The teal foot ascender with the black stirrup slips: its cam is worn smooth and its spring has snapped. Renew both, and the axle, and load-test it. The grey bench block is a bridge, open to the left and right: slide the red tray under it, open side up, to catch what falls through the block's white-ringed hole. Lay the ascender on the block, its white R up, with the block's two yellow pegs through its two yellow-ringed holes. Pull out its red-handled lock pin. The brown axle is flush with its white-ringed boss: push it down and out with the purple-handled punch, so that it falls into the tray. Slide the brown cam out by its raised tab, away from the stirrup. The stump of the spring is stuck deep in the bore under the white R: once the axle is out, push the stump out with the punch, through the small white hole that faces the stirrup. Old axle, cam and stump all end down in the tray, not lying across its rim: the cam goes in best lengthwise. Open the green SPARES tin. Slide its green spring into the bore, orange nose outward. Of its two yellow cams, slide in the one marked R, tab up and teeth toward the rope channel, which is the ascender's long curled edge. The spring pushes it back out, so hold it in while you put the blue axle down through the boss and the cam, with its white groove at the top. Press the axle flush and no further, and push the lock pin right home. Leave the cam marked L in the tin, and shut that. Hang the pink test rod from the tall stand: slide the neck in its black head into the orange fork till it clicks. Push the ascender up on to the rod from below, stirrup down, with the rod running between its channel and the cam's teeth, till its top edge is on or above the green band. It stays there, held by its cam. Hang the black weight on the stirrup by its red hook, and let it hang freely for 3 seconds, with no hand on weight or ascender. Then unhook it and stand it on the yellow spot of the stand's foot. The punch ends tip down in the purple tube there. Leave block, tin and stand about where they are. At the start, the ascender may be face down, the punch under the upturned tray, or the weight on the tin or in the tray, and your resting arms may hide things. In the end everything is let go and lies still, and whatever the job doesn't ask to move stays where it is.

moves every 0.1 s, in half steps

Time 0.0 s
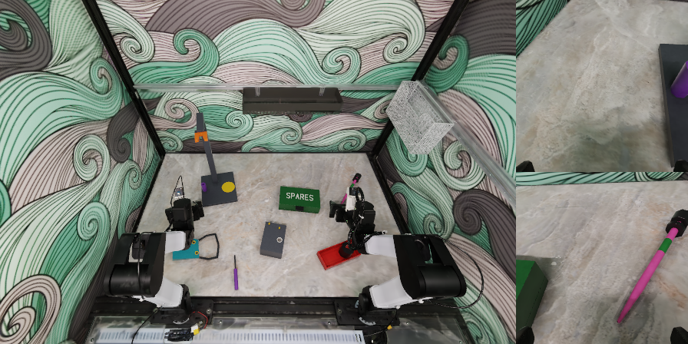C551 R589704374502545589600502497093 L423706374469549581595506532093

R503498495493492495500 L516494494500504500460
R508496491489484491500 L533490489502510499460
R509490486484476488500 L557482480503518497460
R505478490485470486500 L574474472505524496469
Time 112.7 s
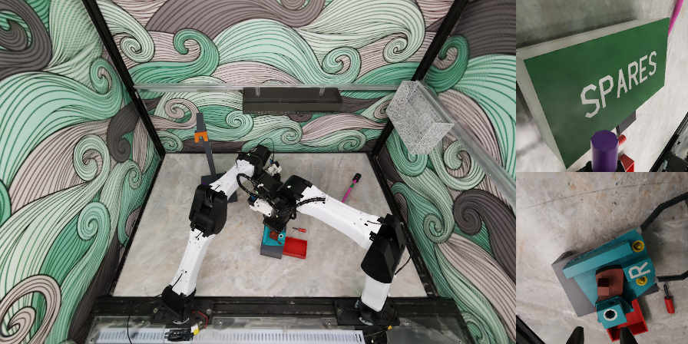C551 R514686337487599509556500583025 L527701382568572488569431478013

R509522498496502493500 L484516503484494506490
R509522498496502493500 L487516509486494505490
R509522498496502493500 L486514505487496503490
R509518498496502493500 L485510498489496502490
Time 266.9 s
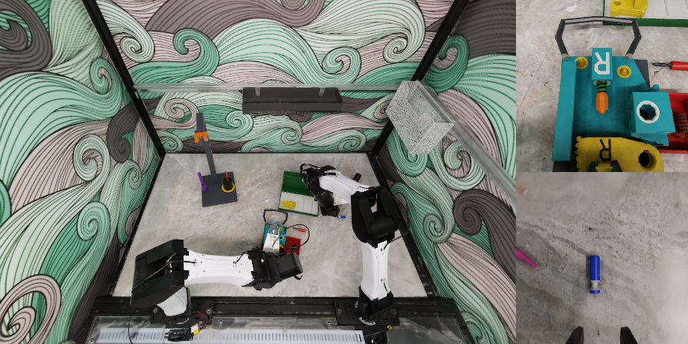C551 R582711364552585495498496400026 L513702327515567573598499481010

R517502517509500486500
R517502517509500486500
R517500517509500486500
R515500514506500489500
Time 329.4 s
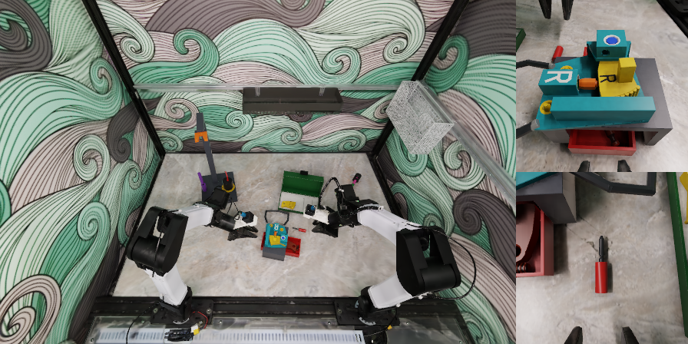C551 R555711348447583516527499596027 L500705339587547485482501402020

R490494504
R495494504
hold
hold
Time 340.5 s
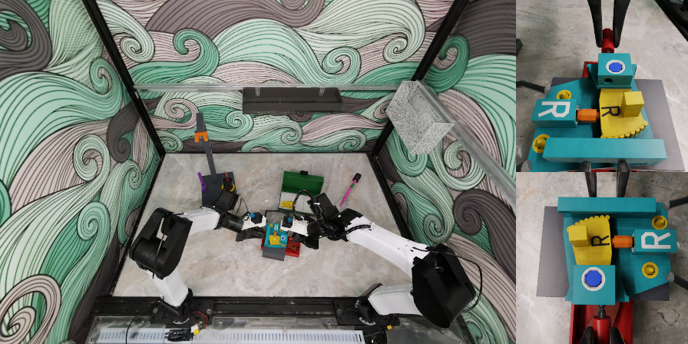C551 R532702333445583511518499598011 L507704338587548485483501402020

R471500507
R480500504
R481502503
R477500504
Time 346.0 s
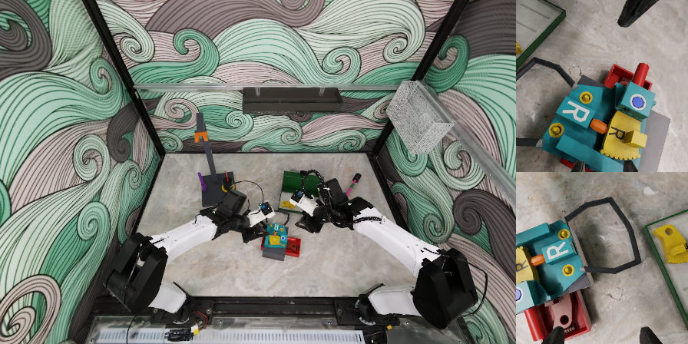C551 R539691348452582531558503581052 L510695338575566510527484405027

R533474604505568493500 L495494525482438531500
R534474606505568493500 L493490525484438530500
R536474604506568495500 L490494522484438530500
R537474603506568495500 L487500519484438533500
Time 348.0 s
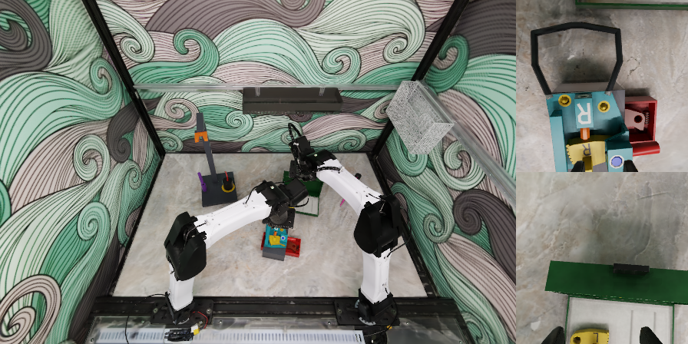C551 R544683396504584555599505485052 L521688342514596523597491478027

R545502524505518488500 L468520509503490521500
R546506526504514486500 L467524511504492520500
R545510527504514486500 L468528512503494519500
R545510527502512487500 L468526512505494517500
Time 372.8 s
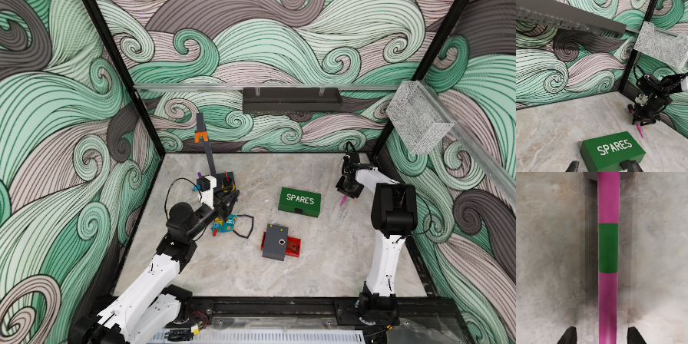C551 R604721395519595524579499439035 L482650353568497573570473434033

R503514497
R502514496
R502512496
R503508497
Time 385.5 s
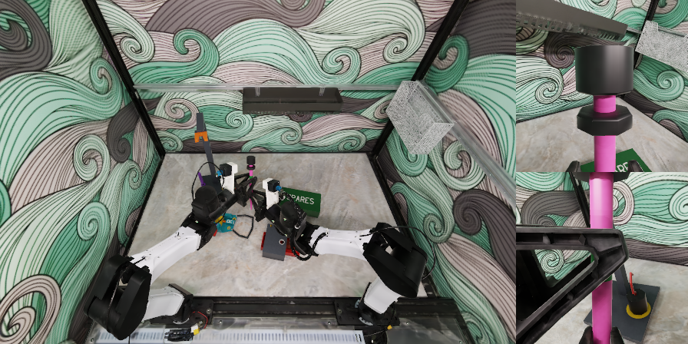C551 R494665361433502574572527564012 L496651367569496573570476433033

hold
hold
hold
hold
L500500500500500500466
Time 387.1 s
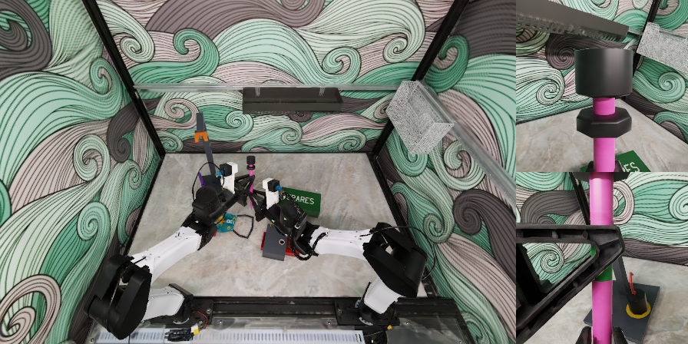C551 R494665361433502574572527564024 L496651368568495574571476434011

R501500502500502500518
hold
hold
L500502497
L500502497
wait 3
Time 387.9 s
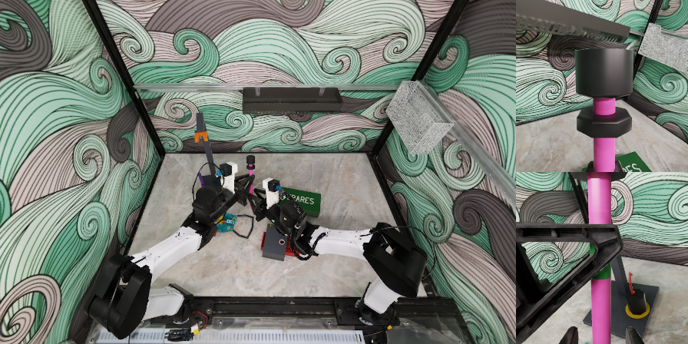C551 R494665361434502575572527564033 L496651368567495574571476434011

hold
hold
hold
hold
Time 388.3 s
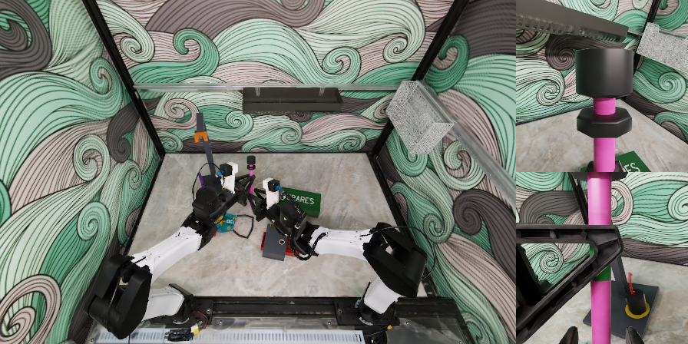C551 R494665361434502575572527564033 L497651368568495573570476433011

hold
R511502488
R521500476
R541502456
R553504443
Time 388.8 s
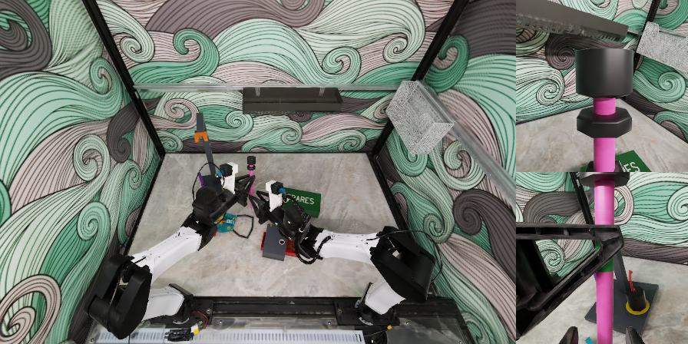C551 R498664357433502574572527564033 L497651367568495573570476433011

R562494446513496499500 L486496502503496500490
R562482456526494499500 L470490505507492502490
R558472466536492498500 L444476506515484502490
R550462469543488500500 L423462509524478503490
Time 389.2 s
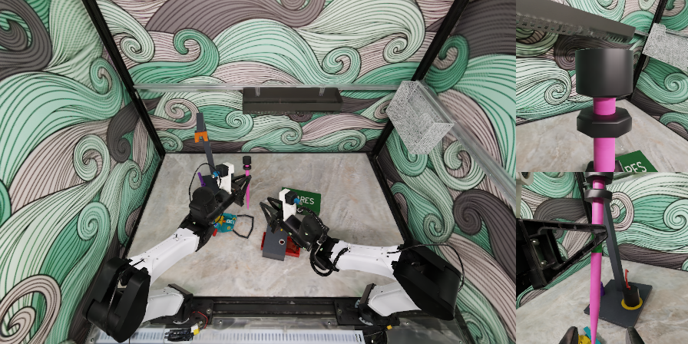C551 R507662350432495573571521568033 L492651368564494576573477436011

R536462474538488501500 L433460505525480505490
R532462472538488501500 L432456507528480505490
R530464468538486498500 L429454507529480506490
R529470472534488499500 L433460505527480506490
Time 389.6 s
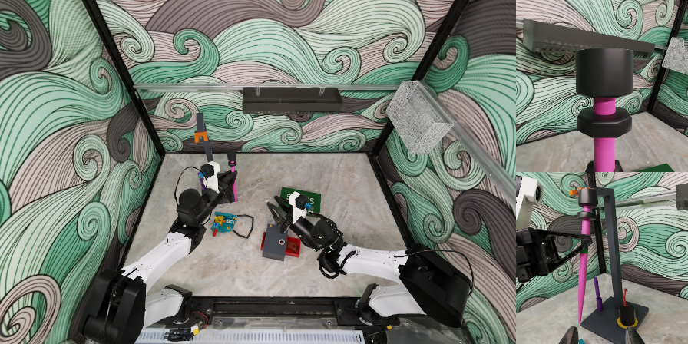C551 R512656347429483568567510573033 L480646370555487582581484443011

R523476475528490499500 L432454504529480506490
R516484478523490499500 L430452502532478506490
R512494484517492495500 L435458504529480506490
R511500488513496497500 L437458504529480506490
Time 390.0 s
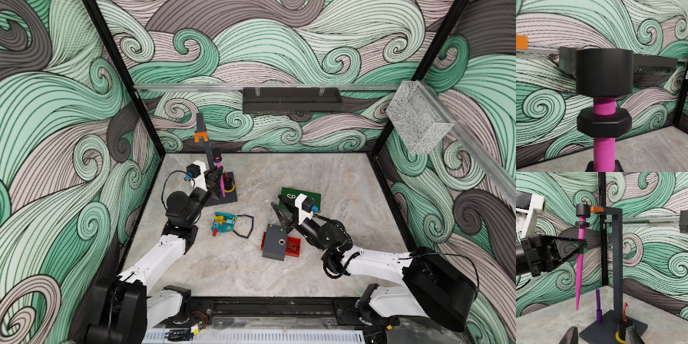C551 R514652344426475563564503576033 L469642372546479586587491451011

R506506492507496496500 L446458502528484508490
R505510493 L450460501525486507490
R505512496 L460468500521488506490
R506512498 L475478508515492505490
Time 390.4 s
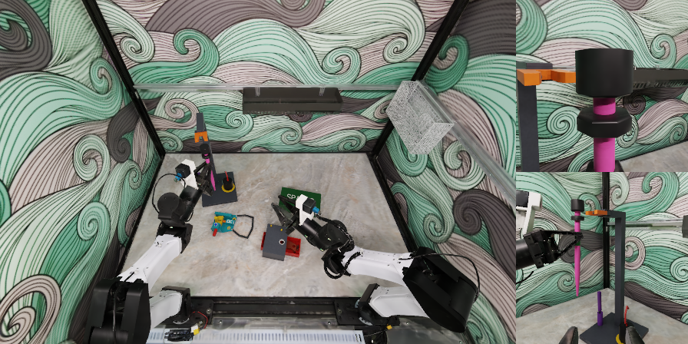C551 R515652344425474561563501577033 L461637372540471587590497457012

R506512498 L483486514511496504490
R503506497 L487492522507496505490
L489490523507496505490
L489480521508496503490
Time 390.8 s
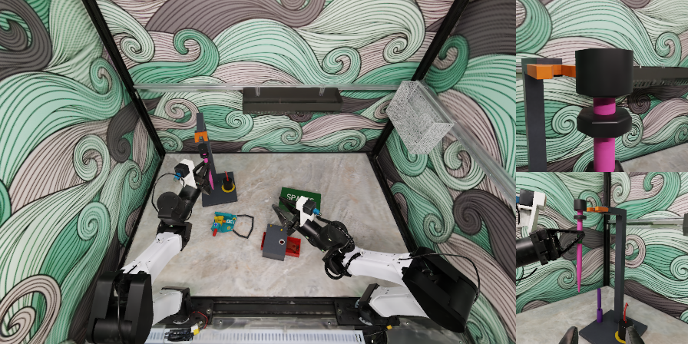C551 R515653343425475561563500578033 L459639374540472587591498458012

L492472515511498504490
L493468517511498504490
L493470519510498502490
L495474518510498502490
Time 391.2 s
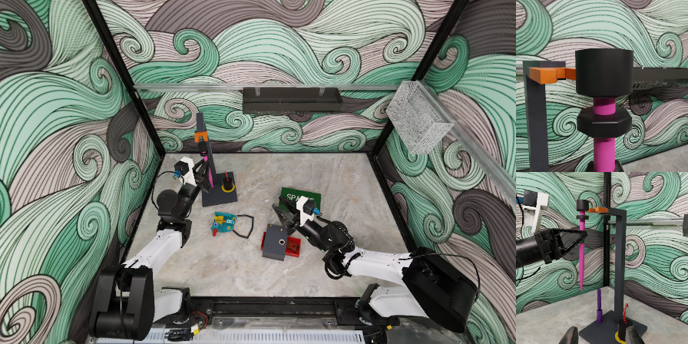C551 R515653343425475561563500578033 L459639376540471587591498458012

L495476512510496502490
L495476507510498502490
L495474507510498502490
L495476507507498502490
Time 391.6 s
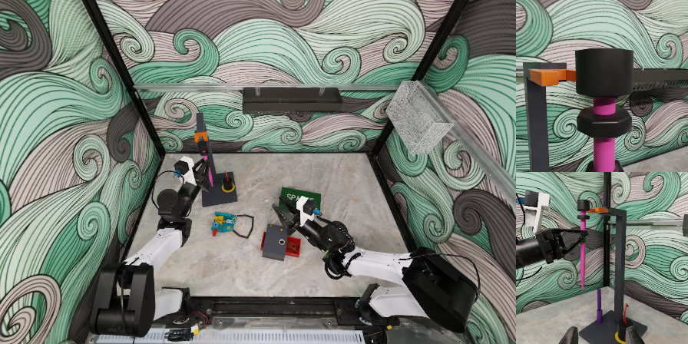C551 R515653343425475561563500578033 L459638377540470587591499458012

L495478507507496502490
L495482507507496502490
L497490505
L498496504
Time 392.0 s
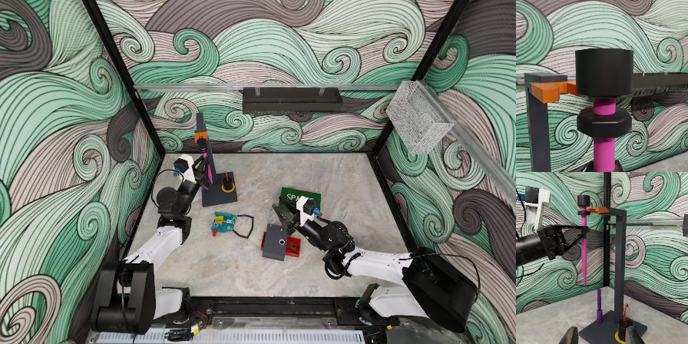C551 R515653343425475561563500578033 L458636378540468586591501458012

hold
hold
hold
hold
hold
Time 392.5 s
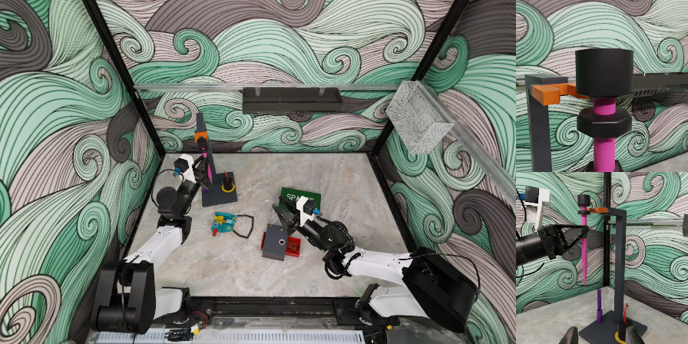C551 R515653343425475561563500578033 L458636378539468586591501459012

L495500504
L495500507
L495500512
L493502517
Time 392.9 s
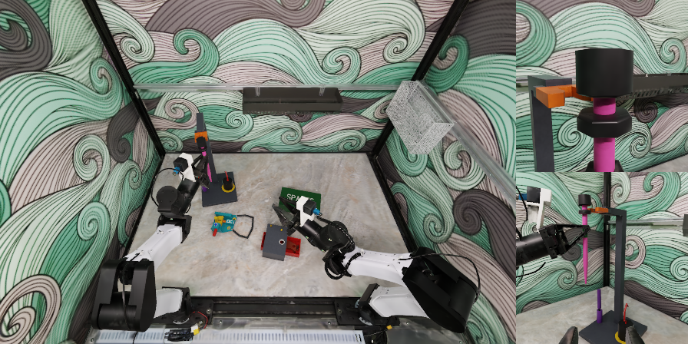C551 R515653343425475561563500578033 L458636379539468586591501460012

L493502514
L495502510
L497502508
L501502504
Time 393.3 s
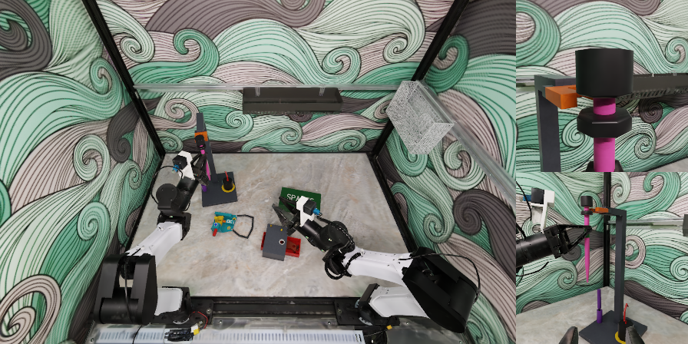C551 R515653343425475561563500578033 L456636381537468587592501461012

L503502503
L506502500
L506502498
L504502499
L506502498
L504502499
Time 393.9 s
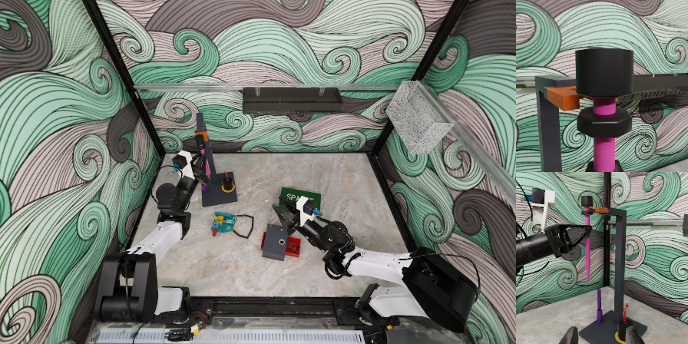C551 R515653343425475561563500578033 L456636381538468587592502461012

L504502499
hold
hold
hold
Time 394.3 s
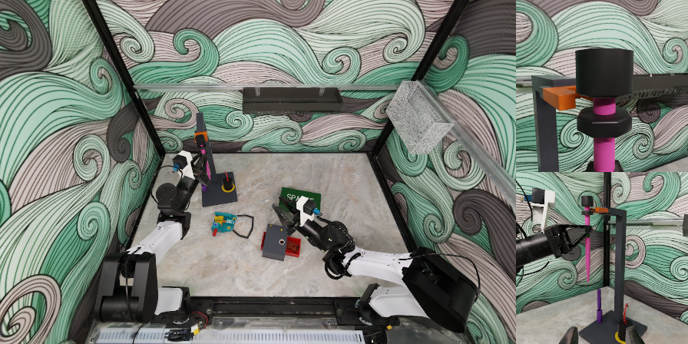C551 R515653343425475561563500578033 L457636381539468586591502460012

hold
L498502504
L500502506
L498500507
L498498504
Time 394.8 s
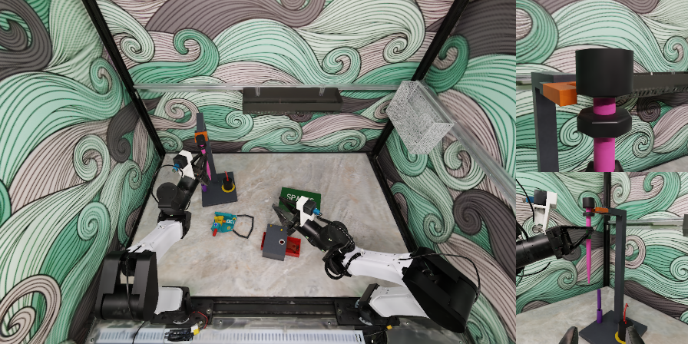C551 R515653343425475561563500578033 L457636382539468587591501459012

L498496507
L498496510
L498496510
L499496508
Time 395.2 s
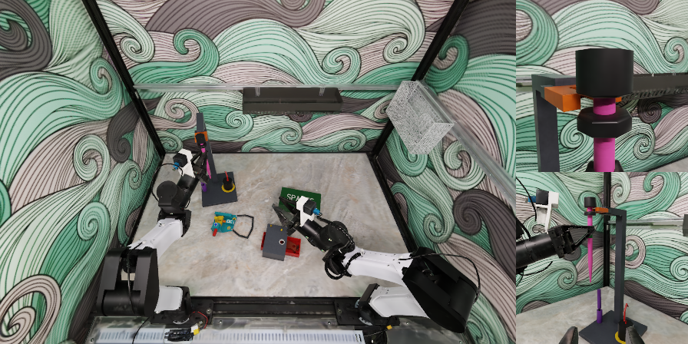C551 R515653343425475561563500578033 L456636383539468586591501459012

L498500507
L498500507
L498500504
hold
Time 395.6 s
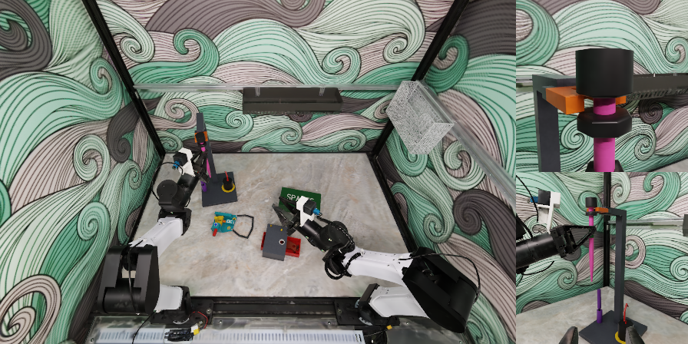C551 R515653343425475561563500578033 L456636384539468586591501459012

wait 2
L497500505
L496500511
L495500518
L496500520
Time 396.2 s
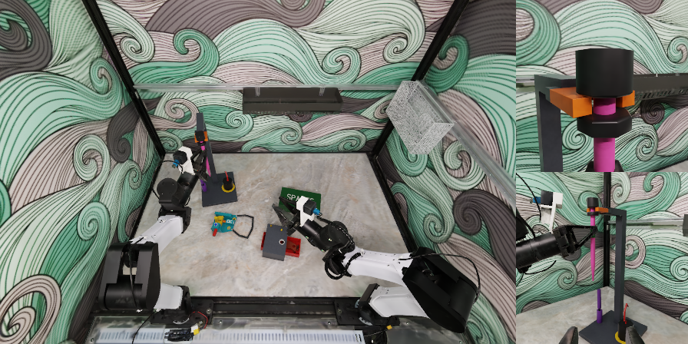C551 R515653343425475561563500578033 L456636386539468586591501460012

L496500514
L498500513
L496500514
L496500517
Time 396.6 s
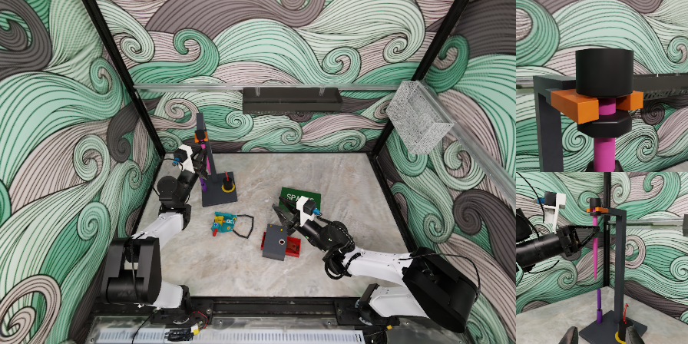C551 R515653343425475561563500578033 L456636388540467586591502459012

L495500518
L494500521
L495500518
L495500515
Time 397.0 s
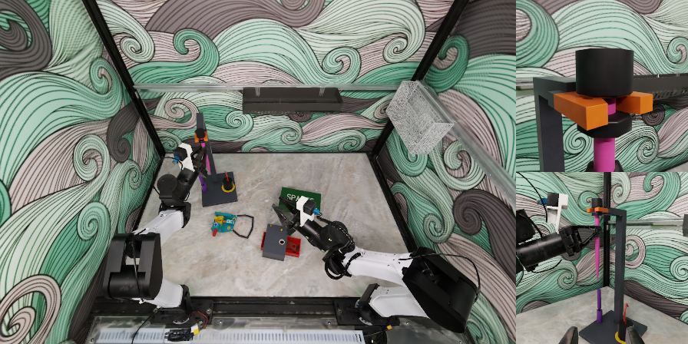C551 R515653343425475561563500578033 L455636389541467585591502458012

L496500511
L497500508
L497500508
L497502505
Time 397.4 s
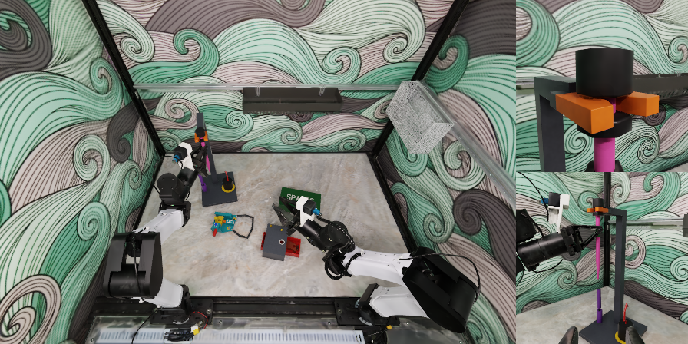C551 R515653343425475561563500578033 L455636390540468586591502458012

L497500503
L497500503
hold
L497500503
L497500503
L497500503
L494500502
L494500502
L494502502
L497500503
L497500503500496497523
L497500503500496497523
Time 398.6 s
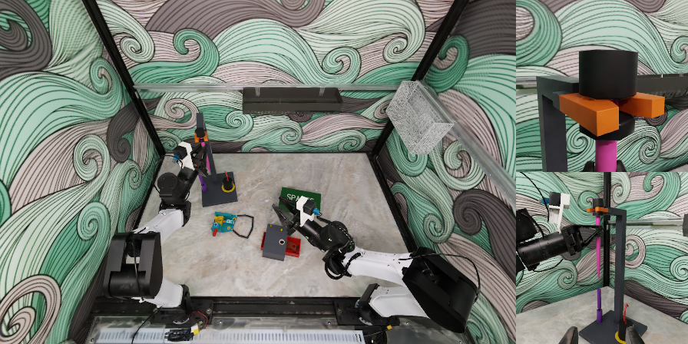C551 R515653343425475561563500578033 L454635391538467587592501461024

L496502501500498500519
L507508496
L513508494500508503500
L515508492500508503500
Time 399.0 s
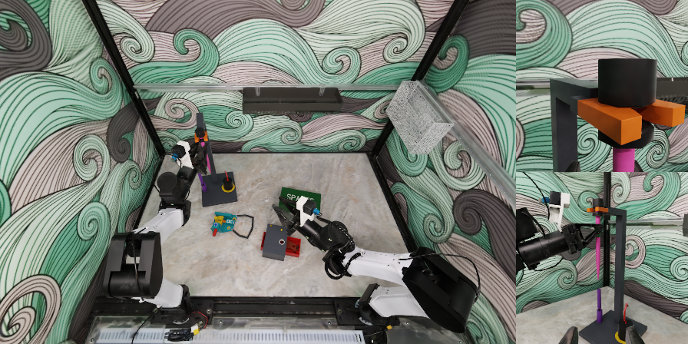C551 R515653343425475561563500578033 L453635392535467588593500463033

L513508494500508503500
L510508494500506503500
L506508495
L505506496
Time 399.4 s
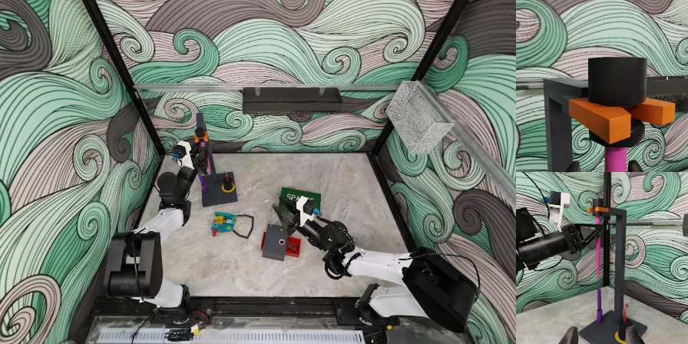C551 R515653343425475561563500578033 L454635391537467587592501461033

L503506497
L500504497
hold
hold
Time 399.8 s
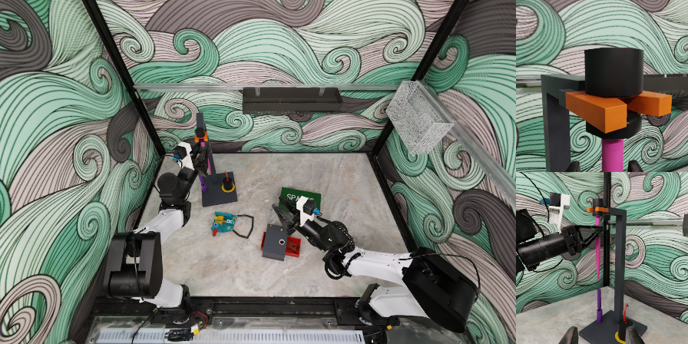C551 R515653343425475561563500578033 L454636391538468587592501460033

hold
hold
hold
hold
L494506487
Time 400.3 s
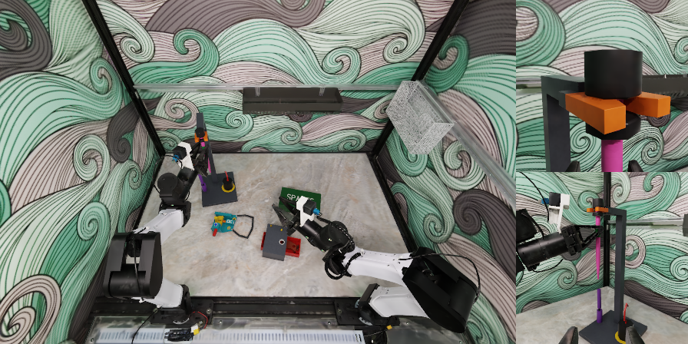C551 R515653343425475561563500578033 L454636391538468587592501460033

L488512471
L479516452
L473504436
L478498432502498496494
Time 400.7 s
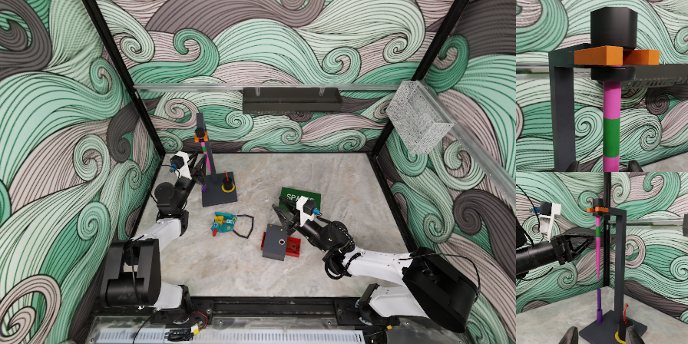C551 R515653343425475561563500578033 L451642384537471588592500461032

L487504437496496493494
L501514456484490488500
L506530476469484482500
L508546493457476479500
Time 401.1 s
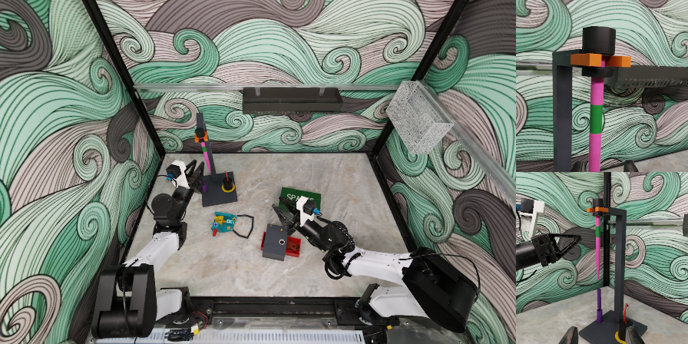C551 R515653343425475561563500578033 L452642375533472590593494464028

L504560499449472475500
L497574503446468475500
L491580502444466475500
L490578498444466475500
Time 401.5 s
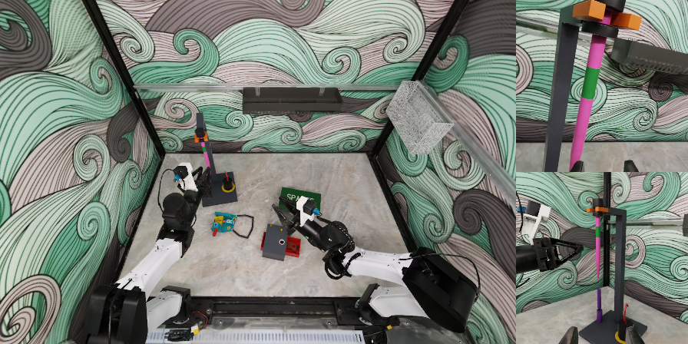C551 R515653343425475561563500578033 L456649374522490597594477476028

L490570495445464476500
L491556492449464478500
L491544492453464477500
L491542489455464479500
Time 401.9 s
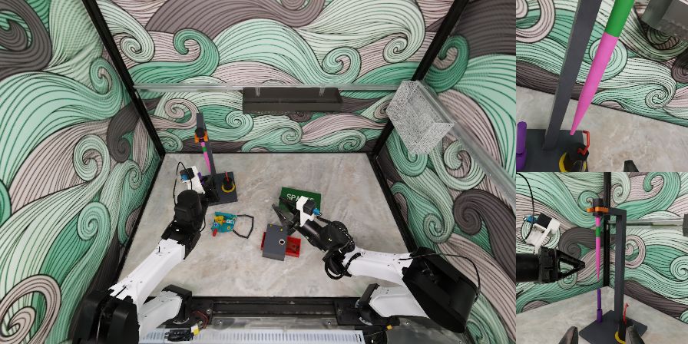C551 R515653343425475561563500578033 L458659373510513599593463496028

L491544487453464477500
L494546484452464478500
L494552484452464478500
L497558481450466480500
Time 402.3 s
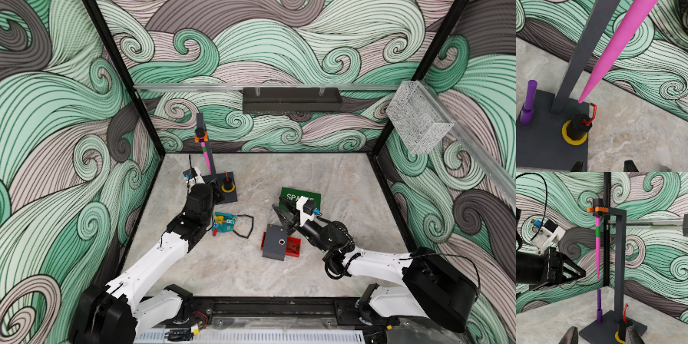C551 R515653343425475561563500578033 L460665371500533594587454516028

L494560478450466483500
L496558477450466483500
L498556473450466483500
L498554470450466483500
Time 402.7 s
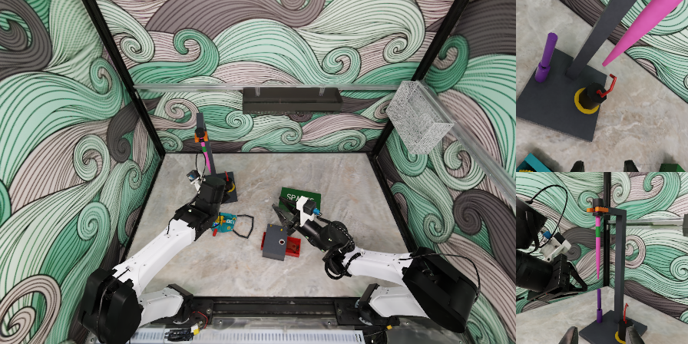C551 R515653343425475561563500578033 L462672370494554584579451538028

L498554467451468484500
L497554466451468484500
L498554464450468483500
L502554463450470483500
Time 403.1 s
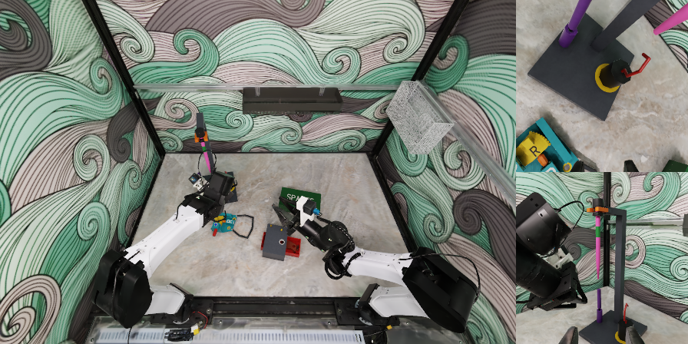C551 R515653343425475561563500578033 L464680368489571569567454558028

L504554462449472481500
L504554459447472482500
L506554458446472481500
L506552458446472481500
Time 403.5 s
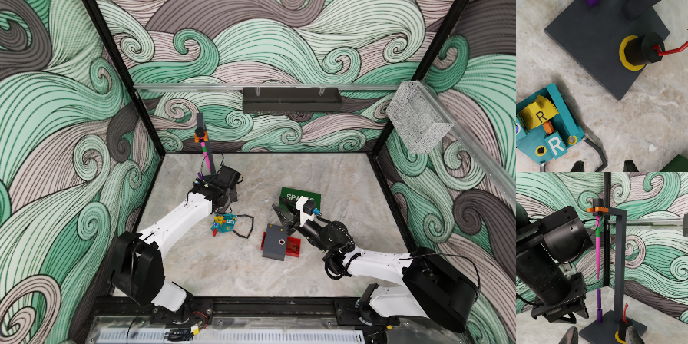C551 R515653343425475561563500578033 L467687366491585551555461574028

L503552455444472482500
L503550452444472482500
L505548451444472482500
L505548451444472482500
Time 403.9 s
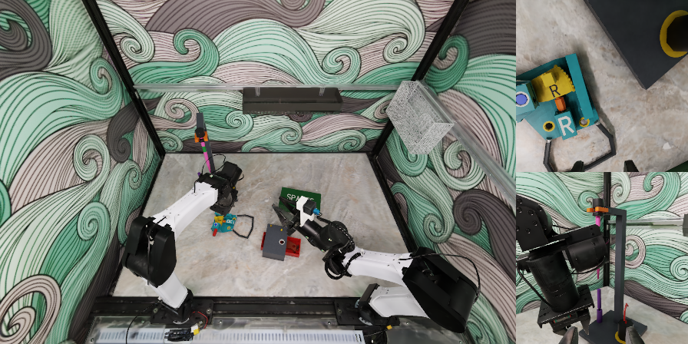C551 R515653343425475561563500578033 L470695364497595531541473587028

L505544451446474484500
L502530453455480489500
L499526456462484493500
L498522459466486495500
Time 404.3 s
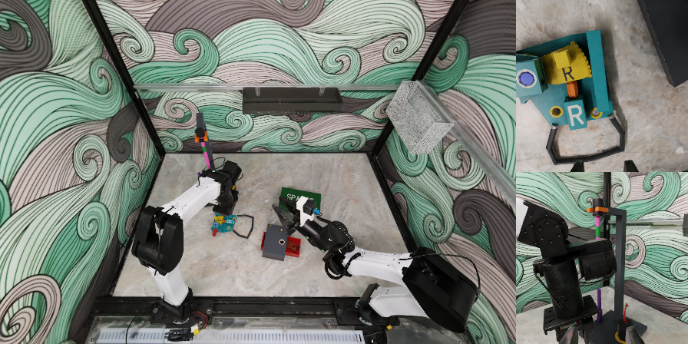C551 R515653343425475561563500578033 L472700362503599517532483593028

L494522463470488497500
L492522464472488498500
L491518465473490500500
L489520467476492503500
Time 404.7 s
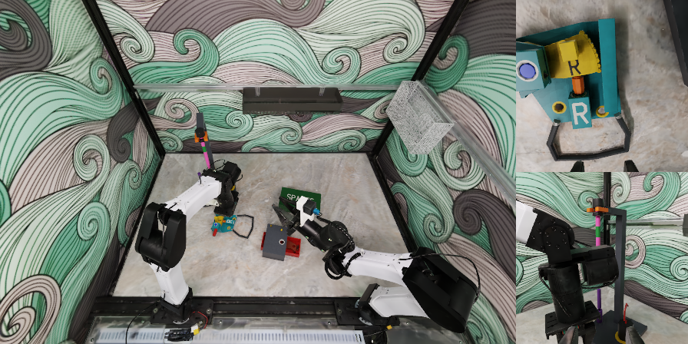C551 R515653343425475561563500578033 L473703361506599511528488595028

L489520470480494504500
L489518470483496505500
L488516471483496505500
L485516468481496506500
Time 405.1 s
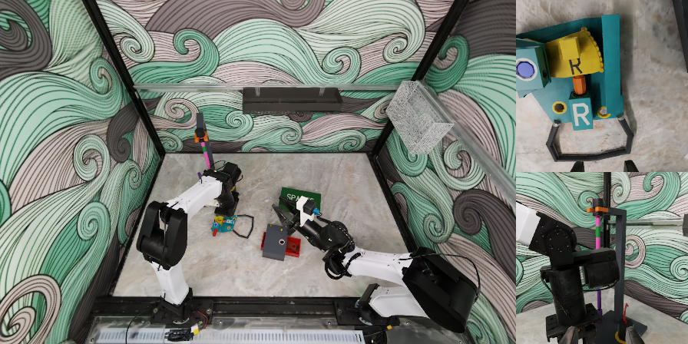C551 R515653343425475561563500578033 L473704361507599510527489596028

L484516466483496507500
L484514466483496507500
L484514466483496507500
L484512466483496507500
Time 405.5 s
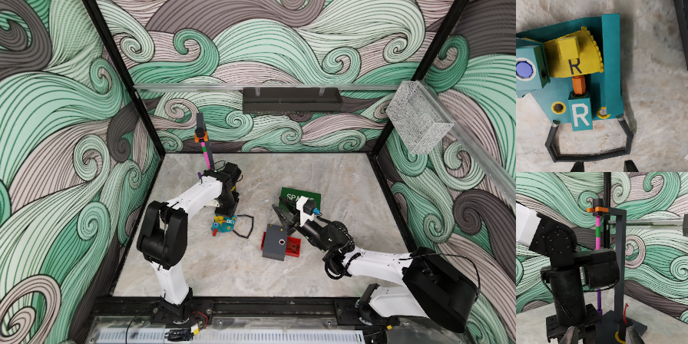C551 R515653343425475561563500578033 L473704361507599509527489596028

L484512469483498507500
L486510472484498506500
L489506478488498505500
L494500487494500502500
